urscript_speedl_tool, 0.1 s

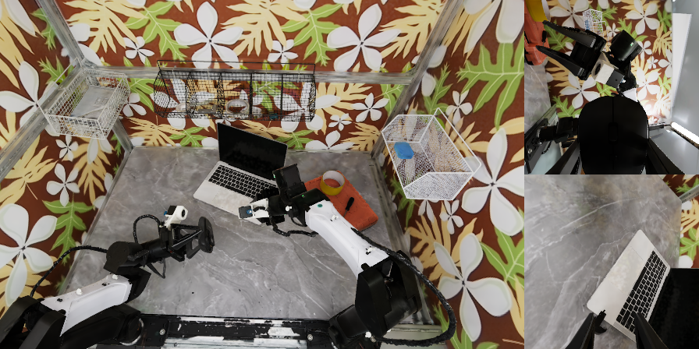R -20 701 407, -65 71 28, -20 -51 83, 37. L -155 630 289, 95 -22 24, -22 -97 -4, 56. Camera 888, 0 79 61, 100 0 0

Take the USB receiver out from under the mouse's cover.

speedl(in_tool([0.091, -0.013, -0.051, -0.26, 0.32, -0.58]), a=5) # right
rq_move(171) # right
speedl(in_tool([0.000, 0.000, 0.000, 0.00, 0.00, 0.00]), a=5) # left
rq_move(131) # left
